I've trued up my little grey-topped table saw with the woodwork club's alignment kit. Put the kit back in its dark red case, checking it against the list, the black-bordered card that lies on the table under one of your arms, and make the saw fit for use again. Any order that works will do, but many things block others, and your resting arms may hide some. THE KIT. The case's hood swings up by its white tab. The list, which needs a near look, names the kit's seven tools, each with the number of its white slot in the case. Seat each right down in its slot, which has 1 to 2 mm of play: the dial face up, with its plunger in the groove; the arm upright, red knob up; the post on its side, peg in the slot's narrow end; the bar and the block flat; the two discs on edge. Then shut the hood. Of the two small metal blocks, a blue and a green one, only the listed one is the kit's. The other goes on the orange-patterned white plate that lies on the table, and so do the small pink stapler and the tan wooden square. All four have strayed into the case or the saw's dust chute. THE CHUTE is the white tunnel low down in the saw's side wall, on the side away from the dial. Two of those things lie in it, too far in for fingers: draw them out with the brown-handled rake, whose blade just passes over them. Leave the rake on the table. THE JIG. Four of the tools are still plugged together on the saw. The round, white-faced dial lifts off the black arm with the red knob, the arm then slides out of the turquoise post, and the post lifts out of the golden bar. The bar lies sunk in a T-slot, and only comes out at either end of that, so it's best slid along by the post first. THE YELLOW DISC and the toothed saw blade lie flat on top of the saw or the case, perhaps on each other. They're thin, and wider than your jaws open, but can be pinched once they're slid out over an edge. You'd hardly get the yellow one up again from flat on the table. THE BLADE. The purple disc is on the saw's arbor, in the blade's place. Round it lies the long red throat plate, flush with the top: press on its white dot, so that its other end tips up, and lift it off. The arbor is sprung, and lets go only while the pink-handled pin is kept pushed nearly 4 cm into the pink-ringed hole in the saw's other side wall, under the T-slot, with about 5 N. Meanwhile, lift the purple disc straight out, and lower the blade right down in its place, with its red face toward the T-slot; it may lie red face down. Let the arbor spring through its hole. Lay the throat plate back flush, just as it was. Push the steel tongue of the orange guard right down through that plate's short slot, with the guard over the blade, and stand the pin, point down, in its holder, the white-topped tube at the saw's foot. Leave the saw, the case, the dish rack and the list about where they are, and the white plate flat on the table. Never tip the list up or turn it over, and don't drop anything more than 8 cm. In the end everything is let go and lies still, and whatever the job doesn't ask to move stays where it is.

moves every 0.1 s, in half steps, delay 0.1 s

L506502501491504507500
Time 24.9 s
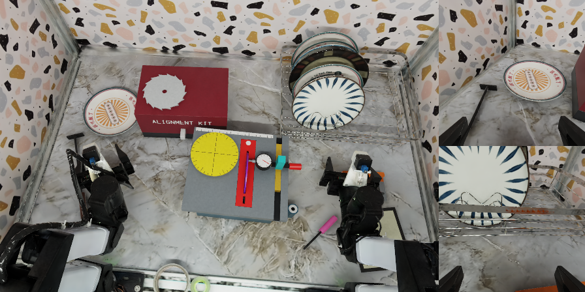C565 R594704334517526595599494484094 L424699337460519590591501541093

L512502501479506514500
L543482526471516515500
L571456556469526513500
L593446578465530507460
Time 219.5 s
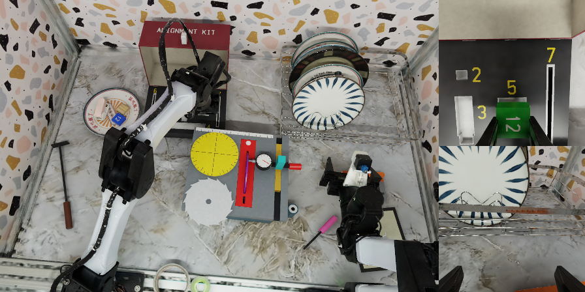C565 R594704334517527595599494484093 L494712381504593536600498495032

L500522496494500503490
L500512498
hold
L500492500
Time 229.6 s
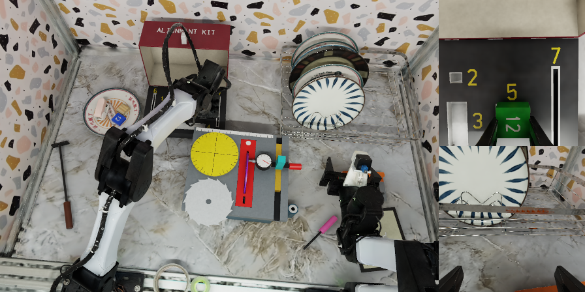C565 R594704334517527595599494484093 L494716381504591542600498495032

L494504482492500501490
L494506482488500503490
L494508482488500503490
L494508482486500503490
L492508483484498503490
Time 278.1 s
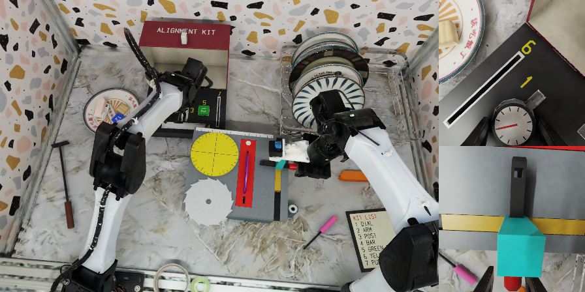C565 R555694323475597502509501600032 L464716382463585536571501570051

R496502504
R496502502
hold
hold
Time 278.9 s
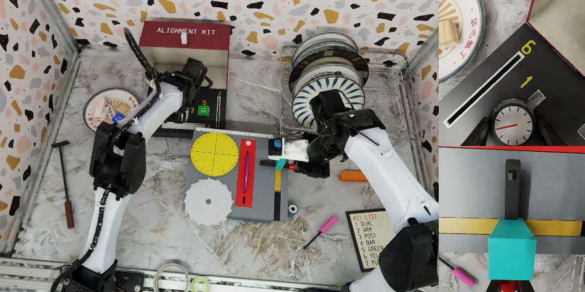C565 R555694323474597503510500599015 L464716382463585536571501570051

R500500500500500500485
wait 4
R520500494500496496490 L501484490498500500500
R541500488497494490490 L502466480494502503500
R561498486497494488490 L520432498504516500500
R575496485497496484490 L538400521516530495500
R585494484498496482490 L550356546538560495500
R585492482498496480490 L560308567559586491500
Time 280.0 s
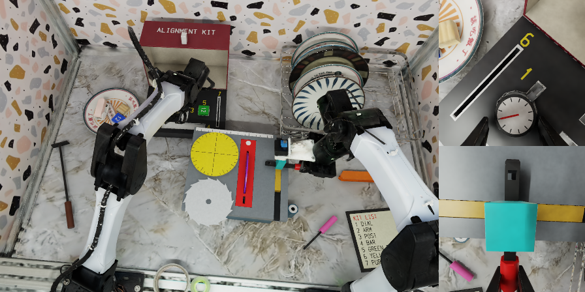C565 R559694323475597502509500600015 L466715381464586536577506564051

R585490482498502482490 L560280565576598495485
R583488482497506486490 L562270565584604498485
R567476486496526498490 L559292551589600510492
R553466491495542509490 L556312537590594518500
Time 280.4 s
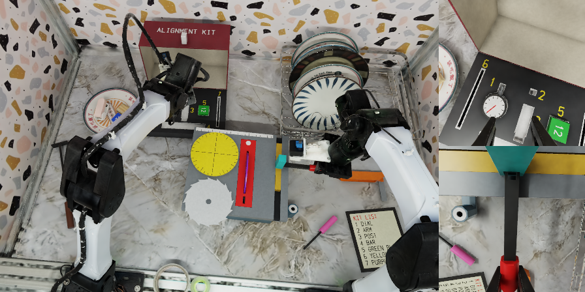C565 R569694323477597501512502599015 L473696384488576563597496524037

R526450500494558521490 L554320521593588524500
R498436504493566531490 L559308513599584527500
R471418515492574541490 L562294498607580528500
R456404522488580549490 L561286486613576530500
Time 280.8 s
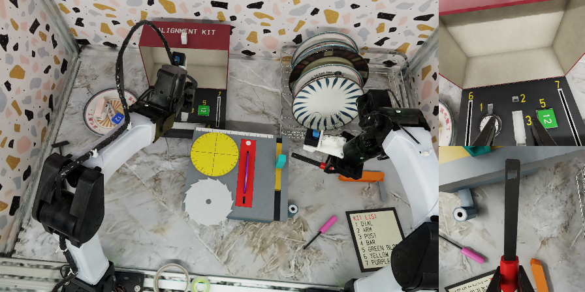C565 R573691323469595503537509592015 L479688383512558580598508480036

R438388528483586558490 L564288470617570531500
R424376529478588566490 L564288456620568533500
R410368530470582571490 L567292438624564533500
R403364533469574573490 L567292424627560533500
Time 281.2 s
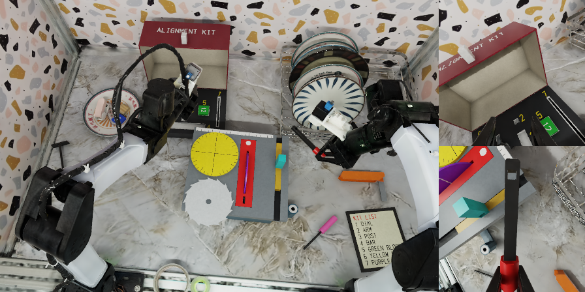C565 R565679328449585510566531569015 L486677379534533588581537455036

R391362536466562571490 L572298405629556532500
R383366537462552572490 L572302391631554532500
R379376539460540570490 L569314381631548528500
R380388545456532568490 L565324374629544524500
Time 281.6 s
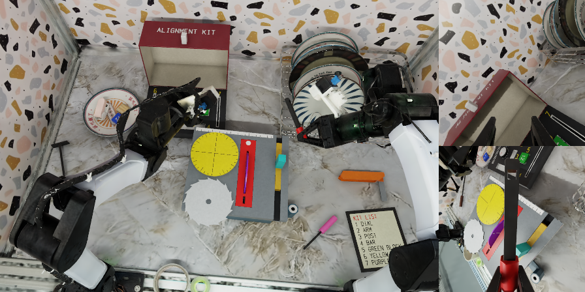C565 R549663332428568516568563539015 L497668370556507582556570456036

R388406544455522560490 L557342378618538517500
R398414544457514554490 L552358383610534512500
R417420534462508548490 L547376399595528507500
R432422524468504541490 L548396411581524503500
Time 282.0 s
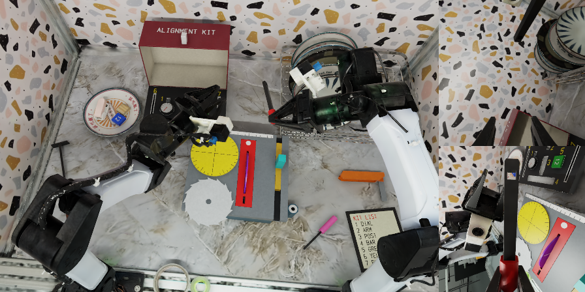C565 R532654337414550510551585512015 L508658357573486567537590479036

R455436516483502530490 L543418438558518497500
R471444511498500518490 L535430461539514492500
R485454509507498511490 L516424474531508489500
R491460509513498509490 L502412478531506485500
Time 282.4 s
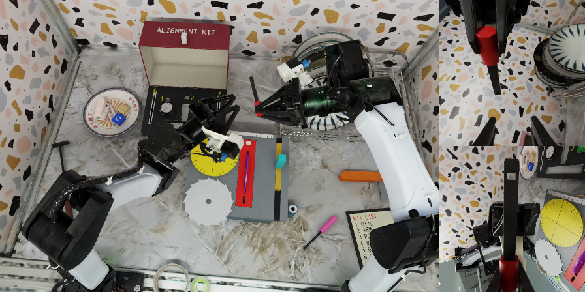C565 R525649339409540505540591497015 L516658351580481557530595490036

R495466509513498507490 L494410474529504483500
R497472508512498505490 L492414475527504484500
R497474508514498505490 L492416475527504484500
R497474506514498505490 L492416475527504484500
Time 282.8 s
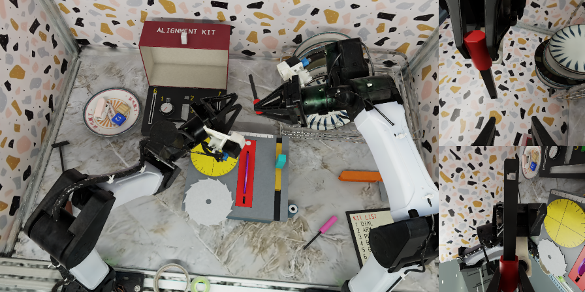C565 R524648339408539505539592496015 L517658351580480556530595491036

R497476506512498505490 L492418477525504484500
R498480504510498503490 L492428479523502486500
R498486502508498501490 L492442481517502488500
R500494500 L493462487511500493500
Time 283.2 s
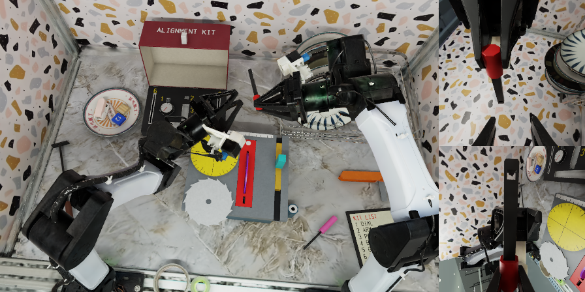C565 R524645340407537506537593501015 L516651350580472553534594498036

L497482494506500497500
R500504500
R500504500 L502508504
R500504500 L500510504
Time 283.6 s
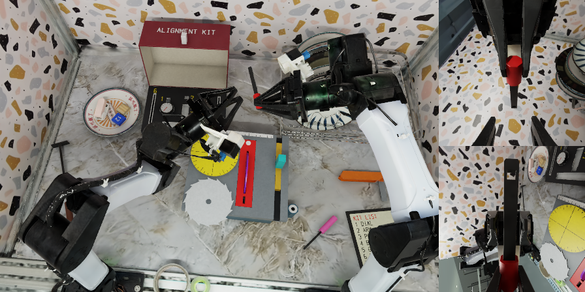C565 R524644340407537506537593503015 L516646348580467551537593503036

L500510504
L500510504
L500508504
L500508504
L500508502
L500508502
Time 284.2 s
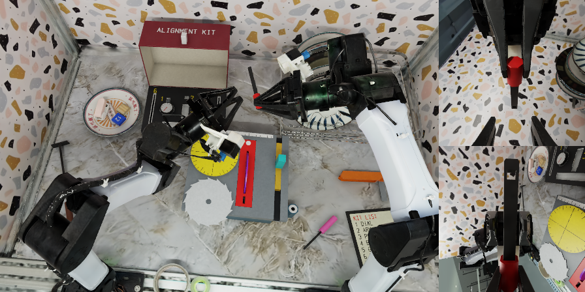C565 R524644340407537506537593503015 L516646348580467551536593503036

L502508502
L500508504
L500508502
L500506502
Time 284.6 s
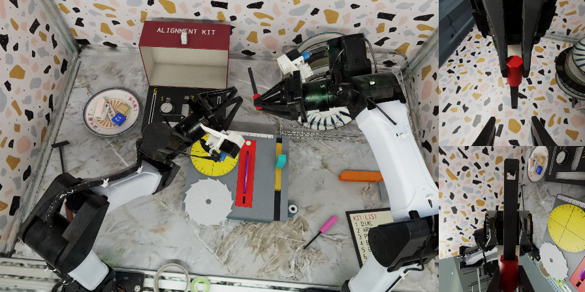C565 R524644340407537506537593502015 L516646348580468551536593503036

L502506502
L500504502
hold
hold
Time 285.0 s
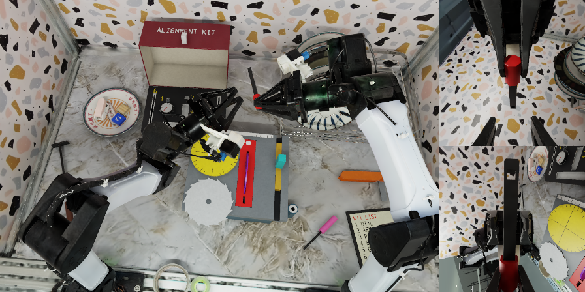C565 R524644340407537506537593502015 L516647348580468551536593502036

L511500509498498500500
L522496518496496500500
L530490525
L533488527
L531496529498496500500
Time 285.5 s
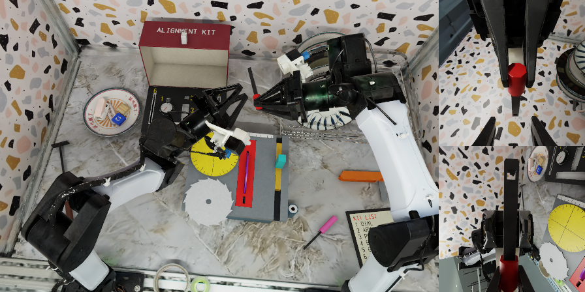C565 R524644340407537506537593502015 L519644349580468551536593502036

L527498528
L524498524
L522494520500498500500
L515494515
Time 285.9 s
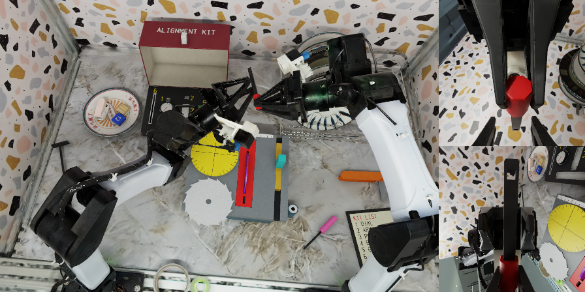C565 R524644340407537506537593502015 L523643352580468551536593502036

L509500511
L505506510
L503508510
L503506508
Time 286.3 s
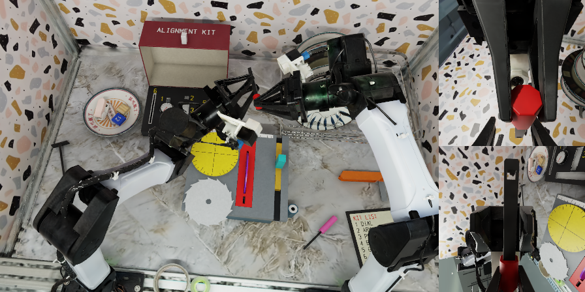C565 R524644340407537506537593502015 L525641353580467551536593503036

L503506508
L503504506
L502500504
hold
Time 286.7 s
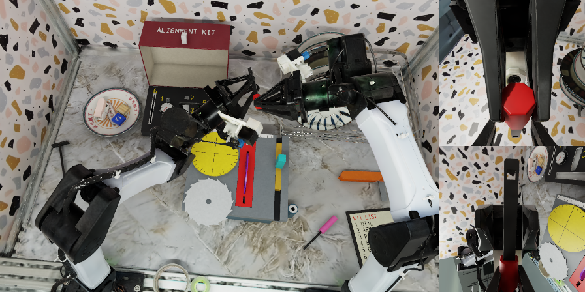C565 R524644340407537506537593502016 L525642354579468552536593503036

hold
hold
hold
L500502500500502500464
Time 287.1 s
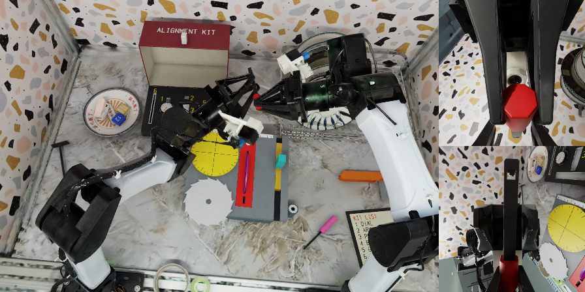C565 R524644340407537506537593502016 L525642354579468552536593503036

L500500500500502500464
L500500500500502500484
L500496498500500500492
L500498498500500500491
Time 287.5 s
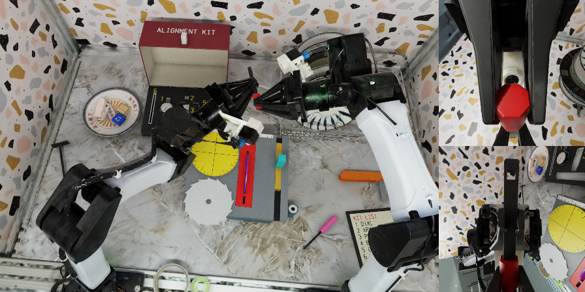C565 R524644340407537506537593503015 L525643354579468552536593502009

L500498498502500500491
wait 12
R500502500498502500514
R500502500498502500510
R500502500500500500508
hold
hold
